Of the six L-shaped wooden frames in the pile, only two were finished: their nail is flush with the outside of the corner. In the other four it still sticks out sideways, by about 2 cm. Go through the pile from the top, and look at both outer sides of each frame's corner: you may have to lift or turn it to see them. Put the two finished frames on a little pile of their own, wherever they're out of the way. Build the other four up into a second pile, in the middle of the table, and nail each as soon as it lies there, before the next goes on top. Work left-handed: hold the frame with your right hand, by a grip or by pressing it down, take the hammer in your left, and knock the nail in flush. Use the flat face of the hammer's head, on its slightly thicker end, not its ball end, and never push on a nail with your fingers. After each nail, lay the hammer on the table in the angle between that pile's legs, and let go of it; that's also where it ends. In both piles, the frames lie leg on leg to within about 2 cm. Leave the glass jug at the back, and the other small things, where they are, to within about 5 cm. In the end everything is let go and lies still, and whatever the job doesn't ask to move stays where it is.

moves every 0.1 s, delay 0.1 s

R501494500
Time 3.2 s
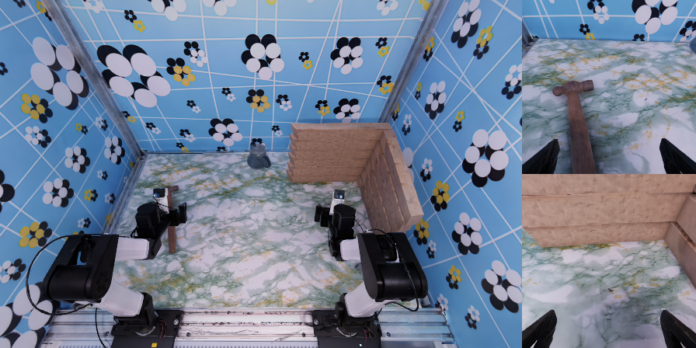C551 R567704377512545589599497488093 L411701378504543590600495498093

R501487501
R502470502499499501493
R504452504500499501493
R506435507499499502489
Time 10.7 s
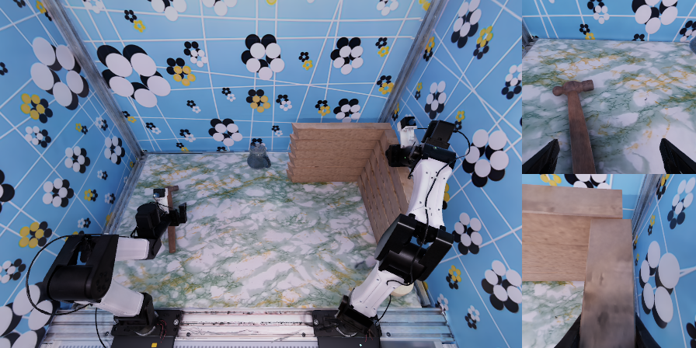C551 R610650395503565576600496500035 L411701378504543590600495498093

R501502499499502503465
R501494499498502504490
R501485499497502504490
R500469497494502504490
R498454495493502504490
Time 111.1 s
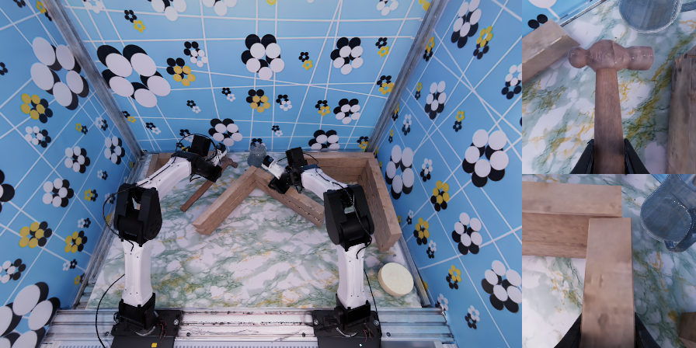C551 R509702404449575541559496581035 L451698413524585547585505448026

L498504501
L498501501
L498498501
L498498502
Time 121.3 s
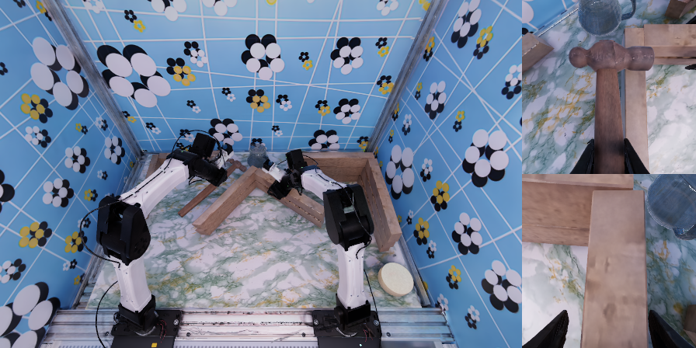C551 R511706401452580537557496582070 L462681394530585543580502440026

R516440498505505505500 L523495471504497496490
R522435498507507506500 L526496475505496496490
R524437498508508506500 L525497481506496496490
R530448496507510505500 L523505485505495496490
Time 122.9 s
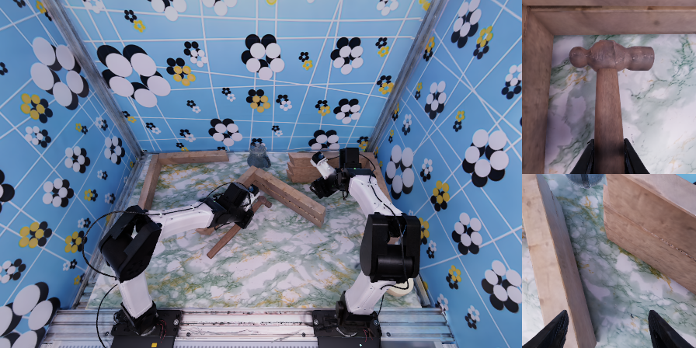C551 R553686390469579553583495555070 L486707369537582544578499437026

R537468496506514504500 L502530511504495499490
R529470498506512504500 L500527510503495500490
R529469498506512503500 L498525507502496501490
R530468498506512503500 L498519507503496500490
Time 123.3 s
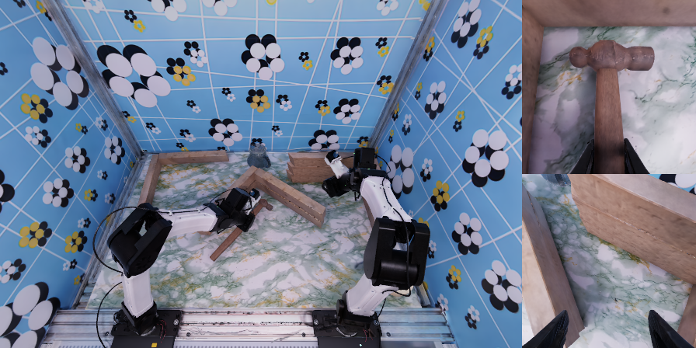C551 R564683389475579556589495546070 L486714370537581545578498437026

R537464498506514503500 L499517507503496500490
R530463501508512503500 L499516507502496500490
R531461503509512502500 L497514506502496501490
R533461504510512501500 L497512505501496501490
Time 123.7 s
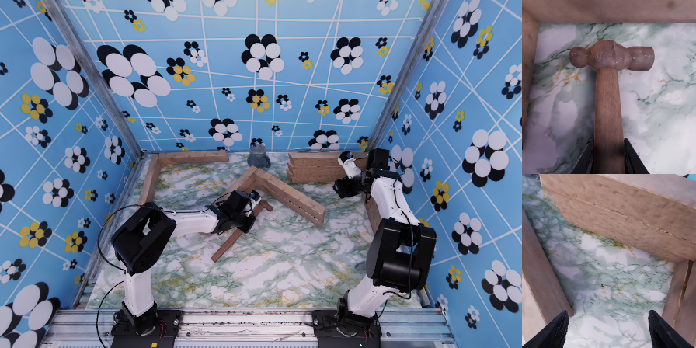C551 R575682386481580557593497537070 L487716370538580546578498437026

R541460503510514501500 L496511504501496501490
R532462505510512501500 L496510505501496501490
R531466505510512501500 L496510504501496502490
R533470505509512501500 L496510503501496502490
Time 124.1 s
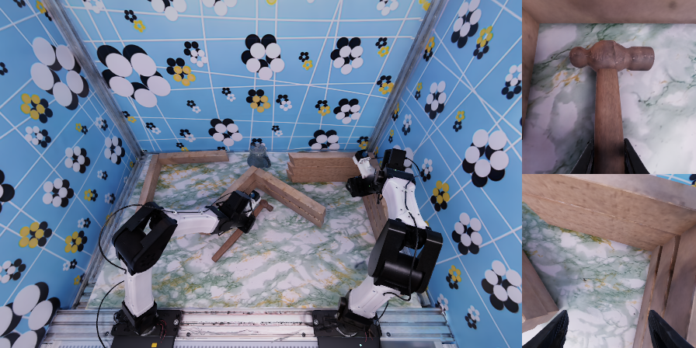C551 R586680385487580559596496526070 L487717371538580547578498438026

R539472505509513501500 L497508503501497501490
R535473506509512501500 L498505501
R529477508509510501500 L498503500
R524481509508509501500 L498503499
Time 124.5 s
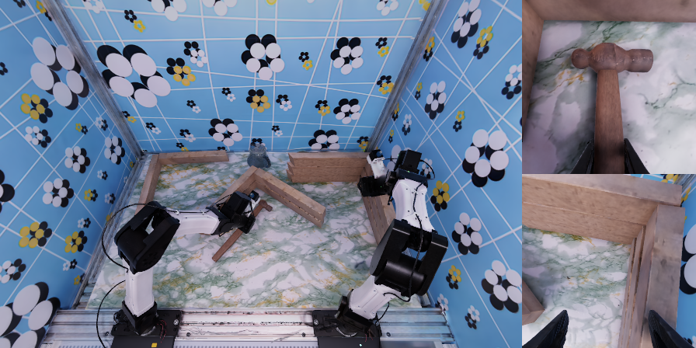C551 R596678383494579561599495516070 L487718372537579549580499440026

R525481510508509500500 L498503499
R524479511509509500500 L498503499
R521477513510508499500 L498503499
R518475514510507499500 L498503499
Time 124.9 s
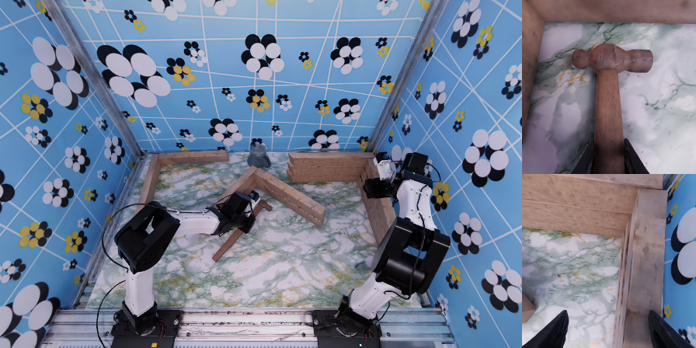C551 R601680382497580560599496510070 L487718372537579549580500440026

R517475514510506499500 L498503498
R518475514510506499500 L498503498
R518476513510506499500 L498503498
R518476513510506499500 L498503498
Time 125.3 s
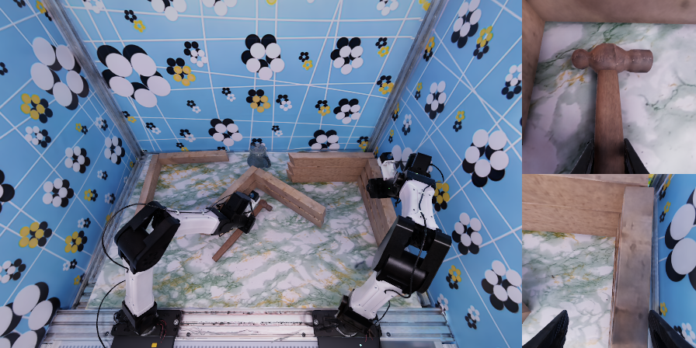C551 R604680381499580560600496507070 L487718372537579549580500440026

R515475514510506499500 L498503498
R513475514510505499500 L498503498
R510474514510504499500 L498503498
R509474514510504499500 L498503498
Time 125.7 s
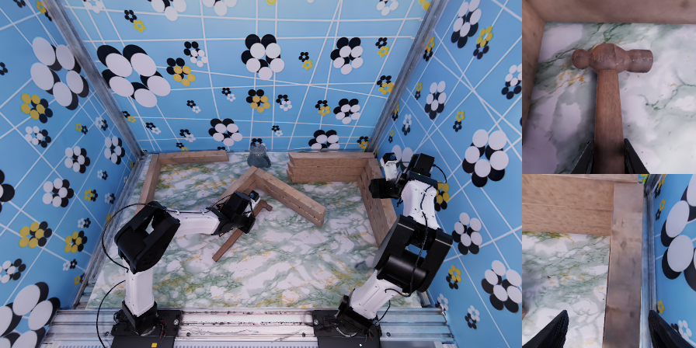C551 R606680381500580560600496505070 L487718372537579549580499440026

R509474514510504499500 L498503499
R509475514510504499500 L498503499
R508478512509503499500 L498503499
R504485508506502499500 L498503499
R500491504504500500500 L498503499
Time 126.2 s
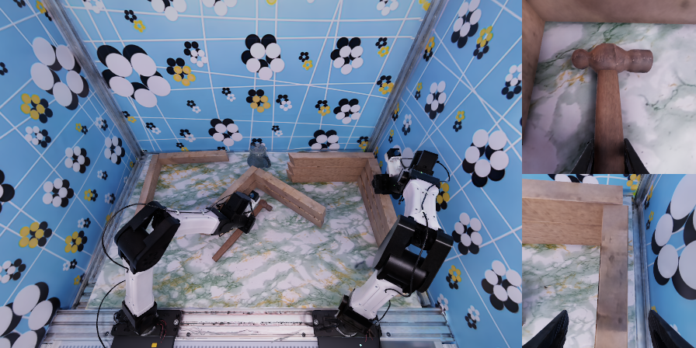C551 R609676384503576565600495502070 L487718372537579549580499440026

R498495502 L498503499
R498496501 L498503499
R498497500 L498503499
R498497499 L498503499
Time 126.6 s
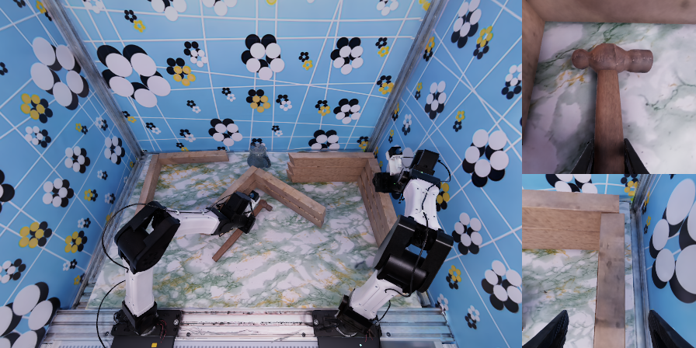C551 R609675385503575567600495501070 L487718372537579549580499440026

R499498499 L499503498
R499498499 L499503498
R500498499 L499502498
R500498499 L498502499
R500498499 L498502499
R500498499 L499502499
R500498499 L499502498
L499502498
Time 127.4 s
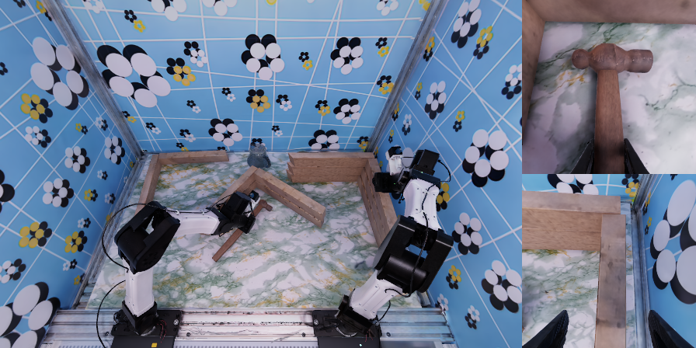C551 R609675385502574567600496501070 L487718372537579549580499440026

L499502499
L499502499
L499502499
L499502499499500501525
L499502499499500501525
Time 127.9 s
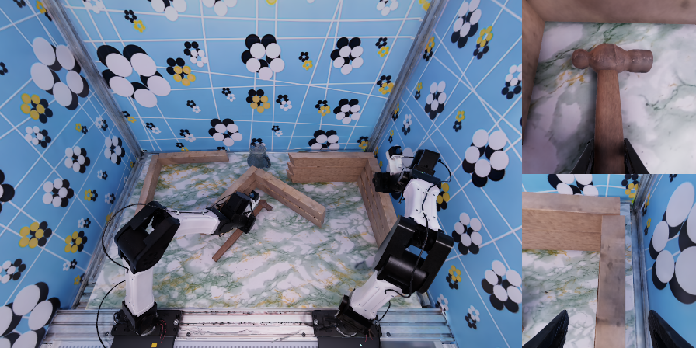C551 R609674385503574567600495502070 L487718372537579549580500440027

L499502499499500501522
L502496499
L502496498
L502496498
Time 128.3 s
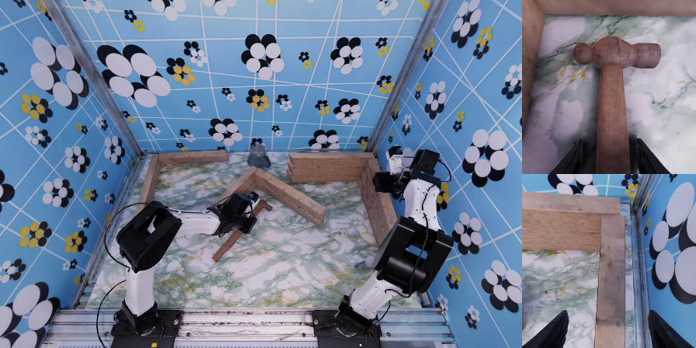C551 R609674385503574567600495502070 L486720372535580549581501441050

L502496498
R501507506 L501490497
R502514513 L500485495
R504524522 L497473489499502499500
R506534531 L494461484
R506537531499501500491 L495450479500504498500
R502534529499501500491 L497446475501506497500
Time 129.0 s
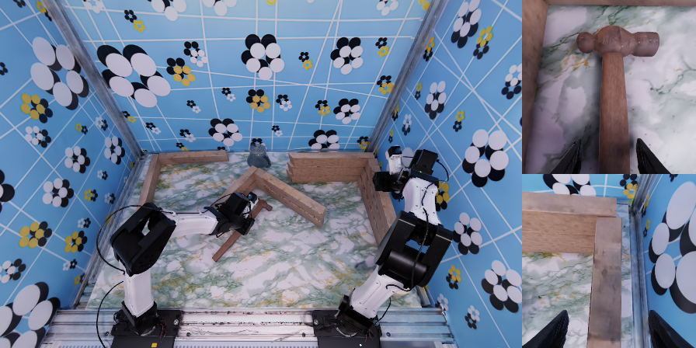C551 R611679389502574567600495502069 L483716369533582547581501441050

R501524524500501499494 L497454475501507498500
R502518522501501499495 L495463469499508499507
R502518519501502499495 L494468466499508500507
R502519517 L495469466499509499500
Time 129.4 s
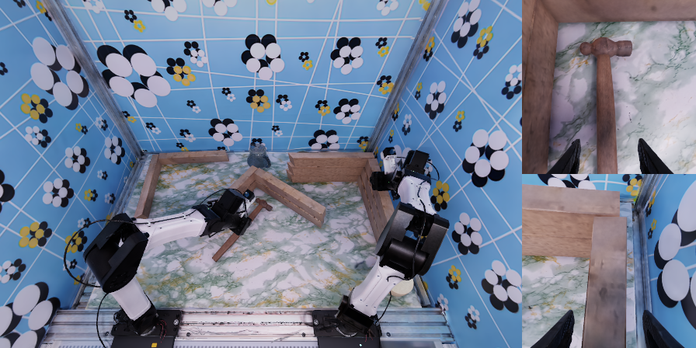C551 R611684394502574567600495503059 L481704361535582545578501438055

R500519514 L498473475500507498500
R500517511 L499476480500506498500
R500515509 L499480482500506498500
R500513507 L499480482500506498500
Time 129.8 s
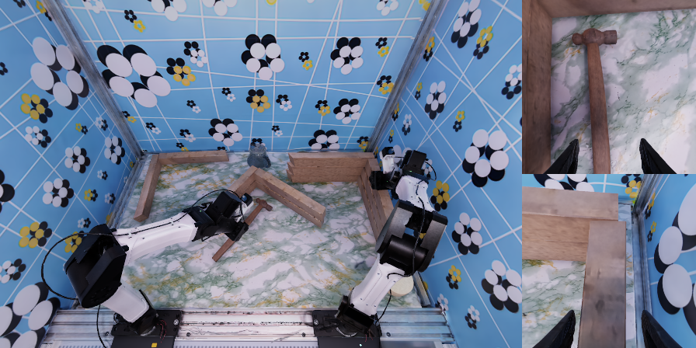C551 R611686396503573568600494502058 L479699354535584542575501434056

R499513507 L500479484501506497500
R499513507 L502479487501505497500
R499512506 L503483489501504497500
R500508503 L503484490501504497500
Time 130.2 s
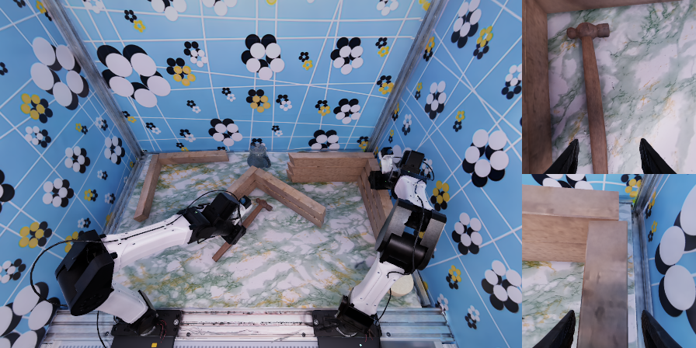C551 R611688398503574567600494502058 L477696349535585539573501431056

R501502501 L503482491502504496500
L503479491502504495500
L504480491502504495500
L504483493502504496500
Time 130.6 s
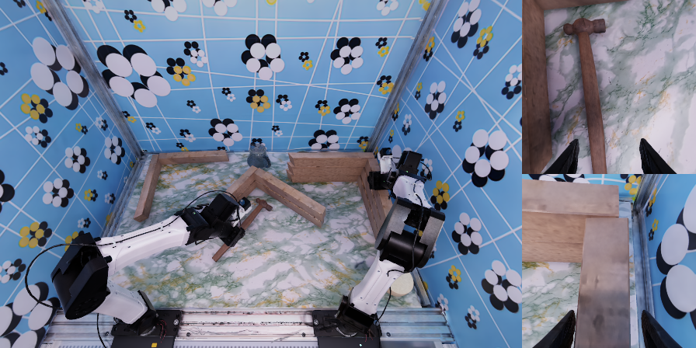C551 R611689398504574567600494501058 L477694347535586538572501430056

L505486495502503496500
L505487498502503496500
L505486499503502495500
L506486499503502495500
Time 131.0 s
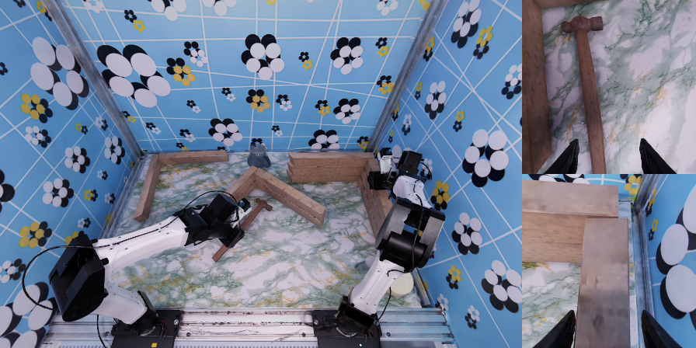C551 R611689398504574567600494501058 L476694346535586537571501429056

L506486499503502495500
L506488500502502496500
L505492500502502497500
L504496501
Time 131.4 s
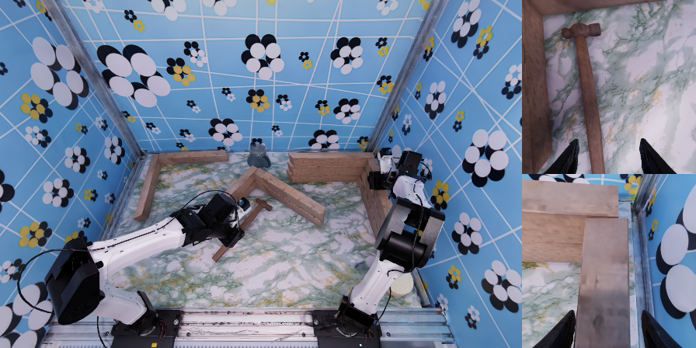C551 R611689398504574567600494501058 L477692345538585538570500429056

L503496502
L502497502
L502497502
L501498502
